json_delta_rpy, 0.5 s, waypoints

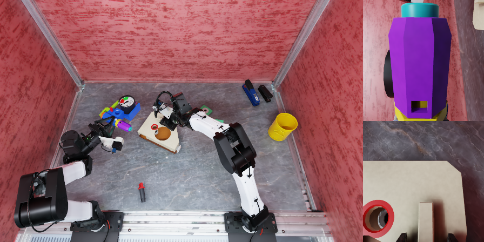R 442 58 74, 32 62 -71, 89 -46 0, 30. L 368 260 183, 83 -55 -8, -5 6 -100, 36. Camera -83 -38 924, 52 1 -85, 1 -100 -1

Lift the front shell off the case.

{"right": {"position": {"x": -0.4, "y": 0.0, "z": -0.1}, "grip": 0.00}, "left": {"rotation": {"roll": 0.1, "pitch": 0.1, "yaw": 0.0}, "grip": 0.00}}
